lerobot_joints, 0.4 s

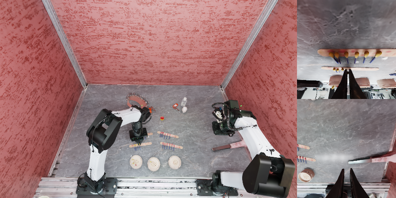R joints -8 76 59 -61 -3 -8, 255 -336 136, 21 0 -98, 0 -100 0, 13. L joints -34 116 75 -62 13 -45, 233 102 20, -31 -6 -95, 21 -98 -1, 4. Camera -124 56 882, 63 -1 -77, 1 -100 1
{"right_j1.pos": -8.4, "right_j2.pos": 76.4, "right_j3.pos": 58.8, "right_j4.pos": -61.0, "right_j5.pos": -2.6, "right_j6.pos": -7.8, "right_grip.pos": 14, "left_j1.pos": -33.8, "left_j2.pos": 116.2, "left_j3.pos": 75.5, "left_j4.pos": -62.2, "left_j5.pos": 13.0, "left_j6.pos": -44.8, "left_grip.pos": 5}

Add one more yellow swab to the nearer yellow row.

{"right_j1.pos": -2.1, "right_j2.pos": 70.3, "right_j3.pos": 53.2, "right_j4.pos": -58.4, "right_j5.pos": -3.7, "right_j6.pos": -13.2, "right_grip.pos": 15, "left_j1.pos": -33.7, "left_j2.pos": 115.9, "left_j3.pos": 75.7, "left_j4.pos": -62.3, "left_j5.pos": 13.3, "left_j6.pos": -44.6, "left_grip.pos": 21}
